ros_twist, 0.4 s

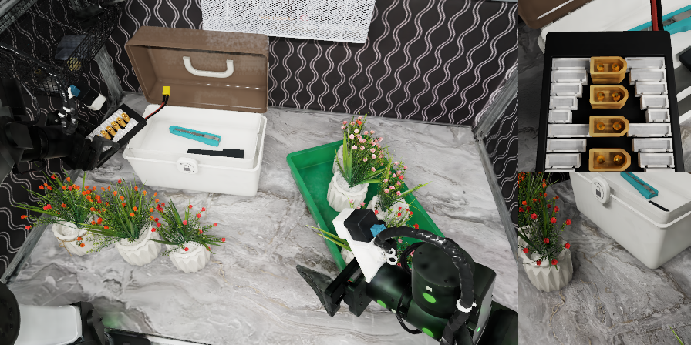R 160 -92 242, 56 74 -37, 80 -60 0, 100. L 349 365 228, 73 -29 -62, -47 -87 -15, 66. Camera -75 -21 720, 61 9 -79, 14 -99 0

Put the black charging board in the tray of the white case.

right_twist: {linear: {x: 0.000, y: 0.000, z: 0.000}, angular: {x: 0.00, y: 0.00, z: 0.00}}
right_gripper: {position: 0.100}
left_twist: {linear: {x: 0.086, y: -0.105, z: 0.043}, angular: {x: 0.28, y: 0.02, z: -0.60}}
left_gripper: {position: 0.025}
